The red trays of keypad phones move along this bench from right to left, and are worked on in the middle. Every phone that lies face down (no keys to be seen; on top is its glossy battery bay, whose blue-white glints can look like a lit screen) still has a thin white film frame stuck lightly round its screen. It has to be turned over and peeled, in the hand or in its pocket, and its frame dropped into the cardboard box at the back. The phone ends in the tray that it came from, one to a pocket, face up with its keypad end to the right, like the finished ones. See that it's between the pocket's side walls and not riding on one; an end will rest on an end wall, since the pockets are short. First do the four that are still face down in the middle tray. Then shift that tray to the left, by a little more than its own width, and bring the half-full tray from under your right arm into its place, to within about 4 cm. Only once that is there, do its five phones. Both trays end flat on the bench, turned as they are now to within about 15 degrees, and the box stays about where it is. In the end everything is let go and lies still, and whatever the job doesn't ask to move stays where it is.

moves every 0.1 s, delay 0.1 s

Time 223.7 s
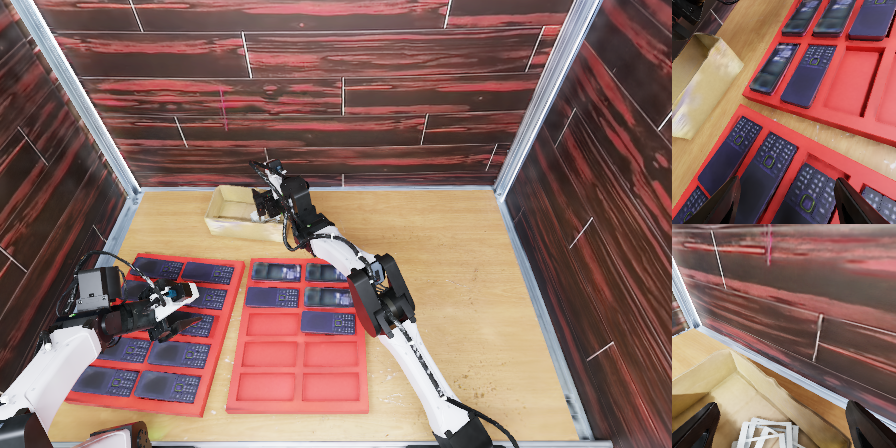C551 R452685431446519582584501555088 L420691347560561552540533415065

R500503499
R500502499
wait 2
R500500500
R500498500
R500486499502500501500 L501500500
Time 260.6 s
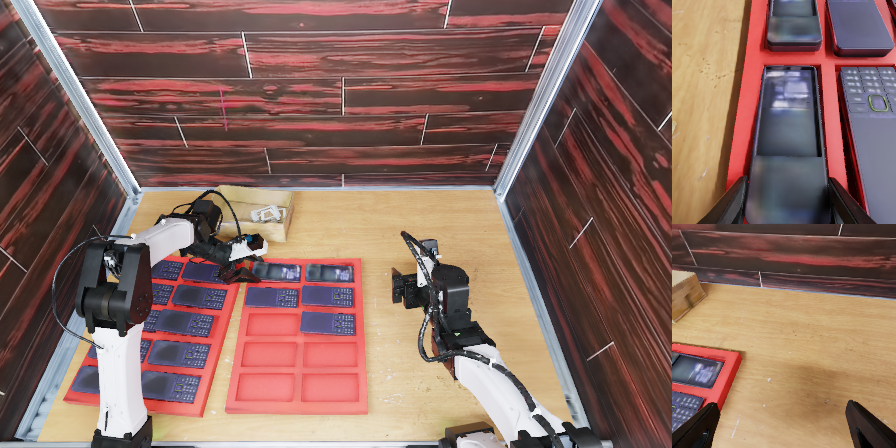C551 R541683364485542589599501517088 L449713381572570500500500400053

L512403487512482490490
L525404473504475482490
L538415465496472475490
R500500500 L547445454483473470490
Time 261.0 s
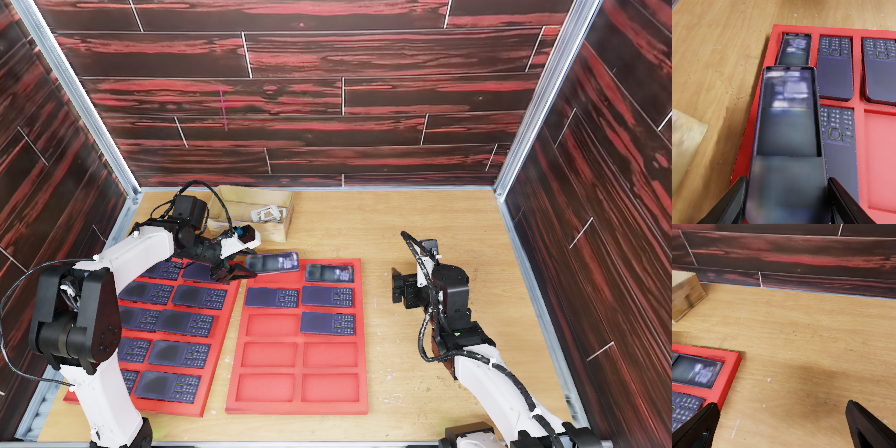C551 R541683364485542589599501517088 L451693372574565516519503402053

L549462452474475466490
R500499500503497494500 L547469455469479465490
R500500500505494489500 L546466458467481464490
R495500498511487474500 L539460469466483463490
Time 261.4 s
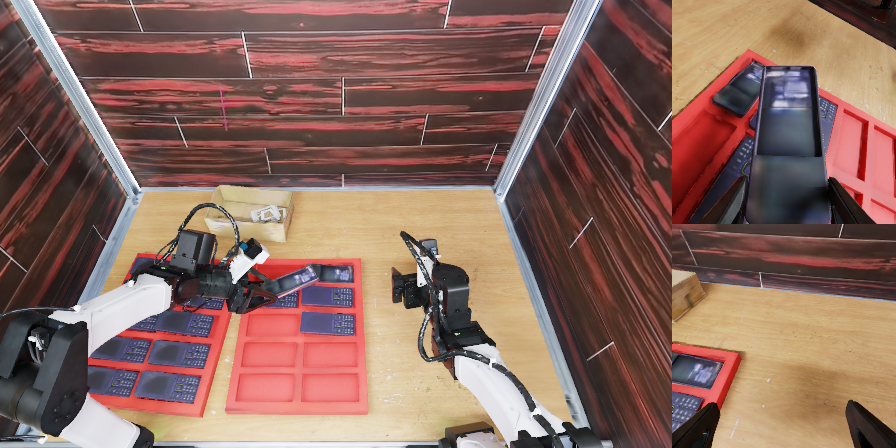C551 R541682364485542590598498518088 L464691353583552517539466415053

R490501494516482462500 L533458477464483463490
R472503483523473452500 L521457492462483464490
R455498474529466447500 L515458499460483465490
R436491465536460445500 L510458504459485465490
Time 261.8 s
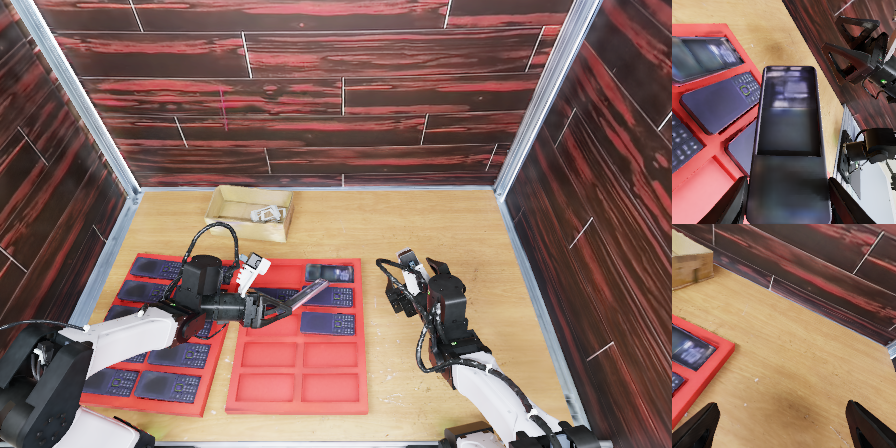C551 R536684361479535591586462534088 L471690344592535517539423450053

R428486461541458445500 L507463504457488466490
R423486458543459450500 L506467503458492469490
R424487458543461455500 L504465502461495470490
R431490462535468467500 L503464501474497476490
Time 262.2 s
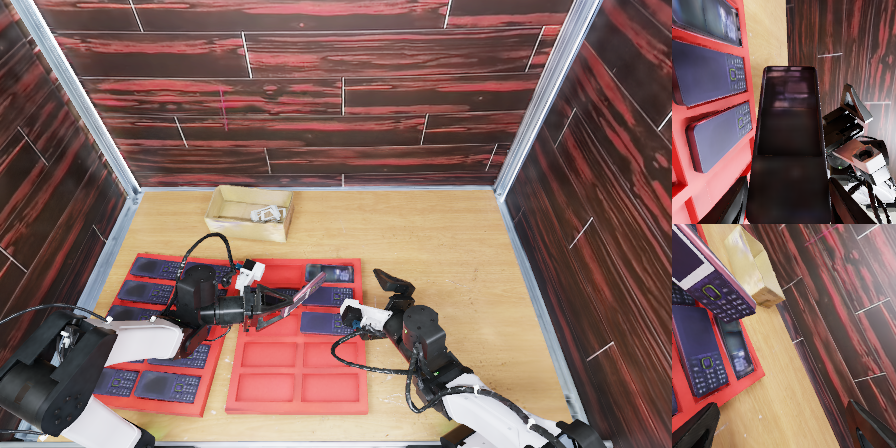C551 R511681348449519584534415540088 L473689344596520518520402502054

R439494467526473478500 L501466500485499481490
R452496485517483488500 L500468500496500487490
R461495503511490495500 L499472501502500491490
R465495518507496499500 L499477500505500494490
